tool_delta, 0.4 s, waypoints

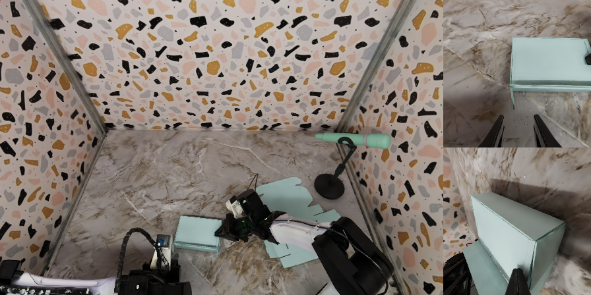R -18 807 298, -77 64 3, 63 77 -5, 0. L -162 770 210, 9 67 74, 99 -3 -10, 30. Camera 859, -1 76 65, 100 1 0

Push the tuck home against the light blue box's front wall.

R496510502496498502500 L498501530498500502501
